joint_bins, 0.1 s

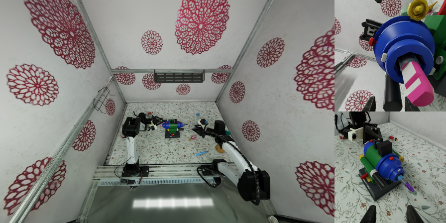R joints 2 56 32 -11 -49 -25, 268 -168 191, 53 77 -36, 82 -57 0, 35. L joints -3 130 59 70 85 74, 401 112 107, 2 -100 0, -29 -1 -96, 34. Camera -137 65 878, 65 -1 -76, -2 -100 0

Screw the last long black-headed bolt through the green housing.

128 128 128 128 128 128 97 128 128 128 127 128 89 95
